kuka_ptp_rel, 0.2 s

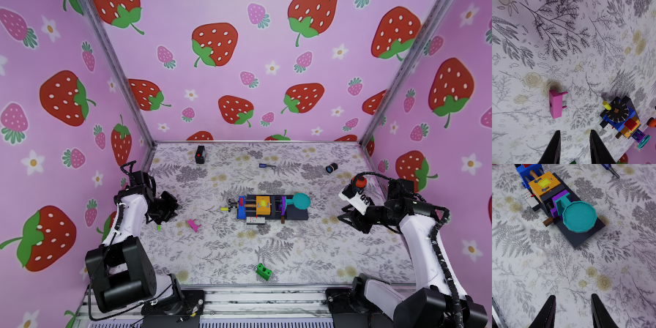R joints -18 62 52 -63 -39 -63, 232 -271 181, 42 52 -74, 78 -63 -1, 34. L joints 19 80 56 -52 26 -33, 285 323 121, 34 -35 -87, 66 -57 49, 28. Camera -123 66 883, 64 0 -77, -1 -100 0

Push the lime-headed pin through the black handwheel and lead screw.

R: GRIP(34.4)
L: PTP_REL {A1 2.68, A2 -5.13, A3 -6.10, A4 4.72, A5 -1.35, A6 7.00}
L: GRIP(27.1)
